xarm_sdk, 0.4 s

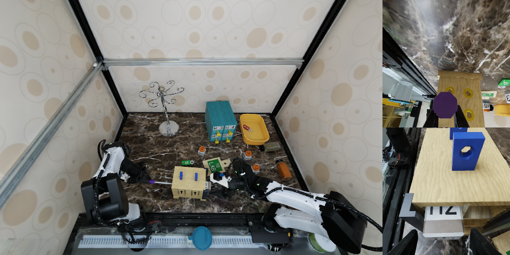R 141 -33 107, 6 86 -51, 100 -8 -2, 62. L 166 278 119, -14 -53 -84, 99 -9 -10, 17. Camera -137 68 883, 65 0 -76, 0 -100 1
right.set_servo_cartesian([140.7, -33.2, 107.5, -177.3, -59.4, 83.0])
right.set_gripper_position(564)
left.set_servo_cartesian([166.5, 278.1, 119.4, -173.1, 32.4, 88.4])
left.set_gripper_position(160)

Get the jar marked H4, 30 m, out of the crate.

right.set_servo_cartesian([142.4, -33.3, 106.1, -178.0, -59.0, 83.2])
right.set_gripper_position(391)
left.set_servo_cartesian([166.7, 278.0, 119.3, -173.1, 32.5, 88.4])
left.set_gripper_position(0)
